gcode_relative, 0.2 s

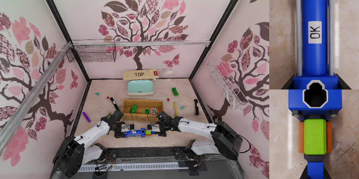R 145 -82 31, 1 46 -89, 100 0 1, 18. L 144 148 45, 0 -42 -91, -100 -1 0, 54. Camera -128 71 888, 64 -1 -77, -2 -100 -1

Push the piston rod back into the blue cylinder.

T1 G91 G1 X-2.1 Y-2.5 Z1.0 A-0.6 B0.3 C0.4 S36.2
T2 G91 G1 X-0.8 Y0.9 Z0.8 A-0.5 B0.2 C-0.7 S71.5
